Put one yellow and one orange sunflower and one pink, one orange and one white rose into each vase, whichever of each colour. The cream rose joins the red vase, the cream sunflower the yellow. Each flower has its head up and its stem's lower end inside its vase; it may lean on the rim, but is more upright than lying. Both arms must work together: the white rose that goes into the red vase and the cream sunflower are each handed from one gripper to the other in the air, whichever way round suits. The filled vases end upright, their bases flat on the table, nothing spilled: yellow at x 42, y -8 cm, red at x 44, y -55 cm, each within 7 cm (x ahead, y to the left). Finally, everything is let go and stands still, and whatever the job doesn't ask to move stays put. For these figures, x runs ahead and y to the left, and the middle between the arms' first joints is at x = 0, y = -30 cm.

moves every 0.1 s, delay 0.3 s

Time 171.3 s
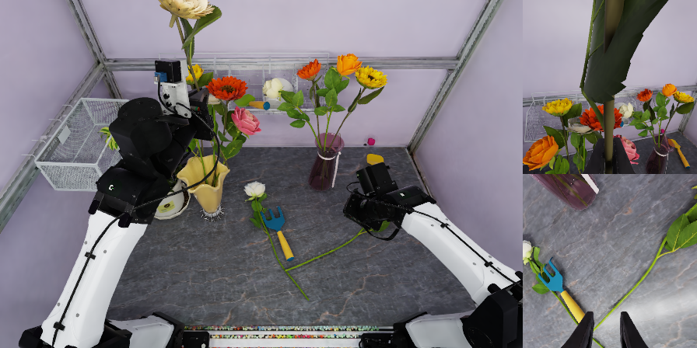C550 R565683359488590543585532458027 L471583369526494596596496474003

R522525498479517499500 L474517519497488505498
R519522497481515498500 L478518519497490504498
R515517495483513498500 L482518518497492504498
R512513494486510499500 L486518517497493504498
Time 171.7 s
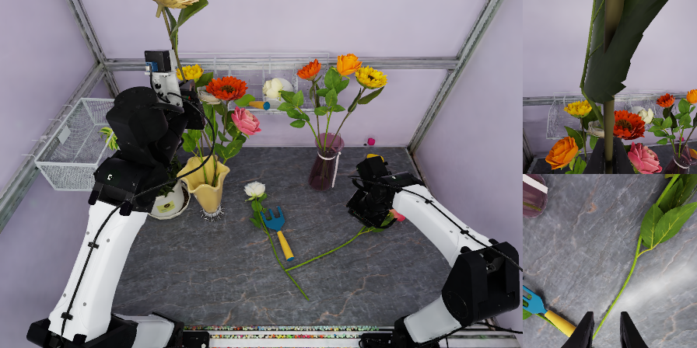C550 R572692362495597525576520438027 L463582374514495599599497486003

R510510493488508499500 L489516514497494503498
R509508492489507499500 L490515512498495503498
R507506492490506499500 L490514511498495502498
R506506492490505499500 L489515511498495502498
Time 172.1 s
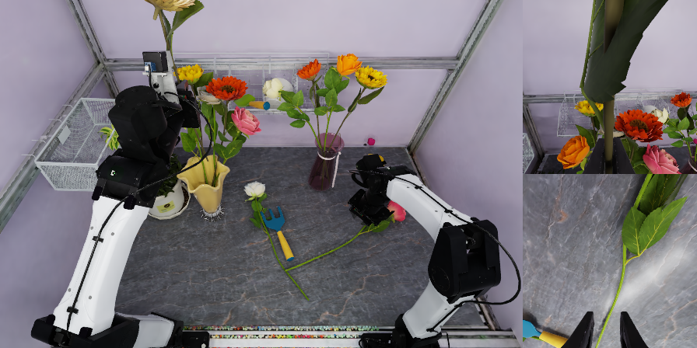C550 R576699364498599513567511427027 L460585378509497600600499491003

R506506492491505499500 L490513510498496502498
R506506492491505499500 L490513510498496502498
R506504492491504499500 L491513510498496502498
R505501492493503499500 L493512509498497502498
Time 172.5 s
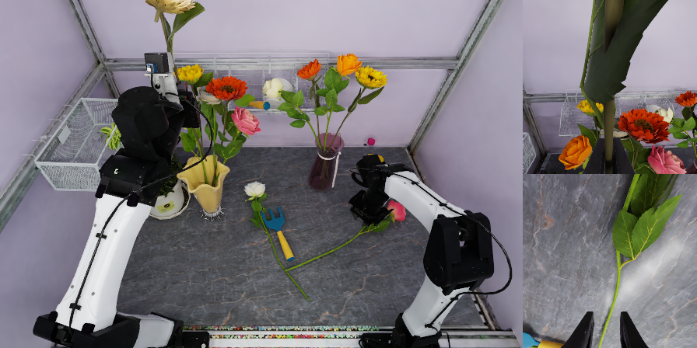C550 R578702365498600507563507423027 L459587380507497600600500493003

R504499492494502499500 L494512508497497502498
R503498490494501499500 L494511507497497502498
R503498490494501499500 L494511506497497502498
R503498490495501499500 L494510505498497502498
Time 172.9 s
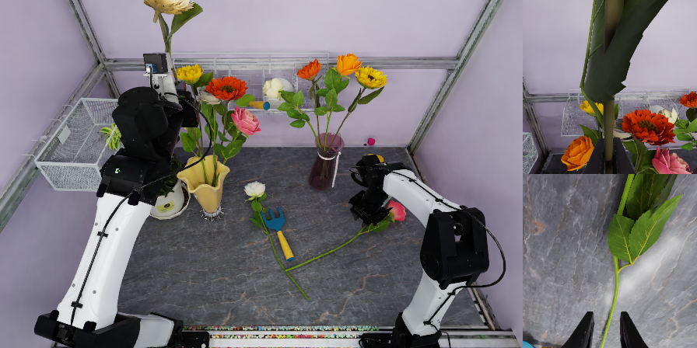C550 R578704365498600504561504421027 L458587381506497600600500494003

R503498491495501499500 L495510505498498502498
R503499492495501499500 L496508503
R503499494496501499500 L497502501
R502500496
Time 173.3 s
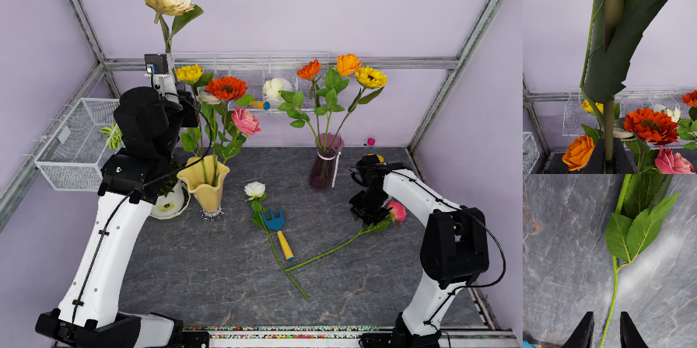C550 R578704364499600503561503421027 L457589382505498600600501495003

R501500497
hold
hold
hold
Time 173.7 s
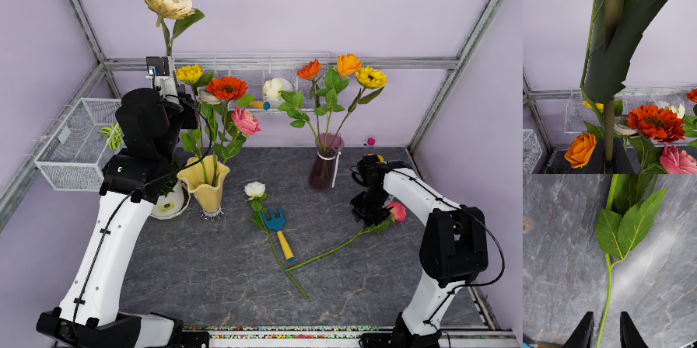C550 R579703363499600499560500420026 L456590382504499600600503496003

hold
L498514501499498498498
L496529502499496497498
L494540503498495496498
L493536502499494495498
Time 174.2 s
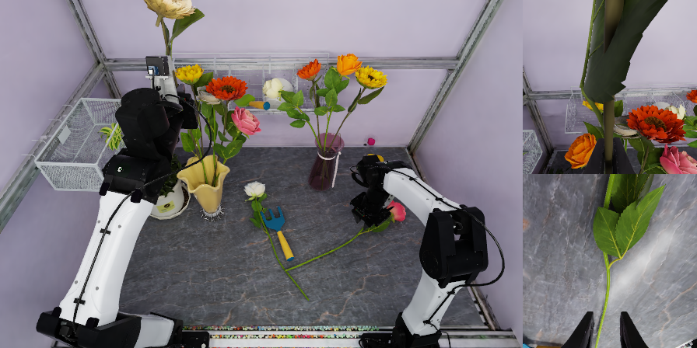C550 R579703362499600498560499420026 L456590382504499600600502496003

L492527501502494494498
L491523501503494493498
R509510507501498500500 L491524502502494493498
R517520514501496500500 L490525504501494492498
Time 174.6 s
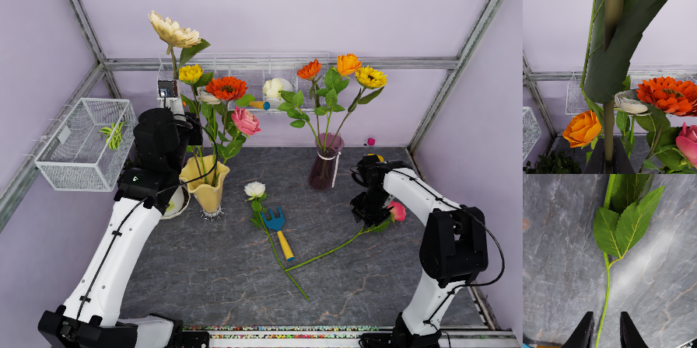C550 R579703362499600498560499420026 L455608385499507600600503501003

R516519513500496500500 L490527505500494492498
R510514507500496500500 L490529506500494492498
R502505503501496500500 L493516504501496494498
R499511501501496500500 L494514506501496494498
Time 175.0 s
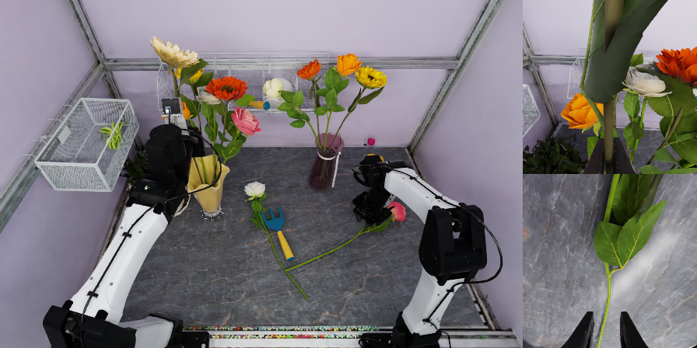C550 R582706365499600498559499420026 L452620387493510599600500507003

R499518500501497500500 L494513507500496494498
R500525498 L495520509498497495498
R500522496 L497518507498498496498
R499519497 L497515506498498496498
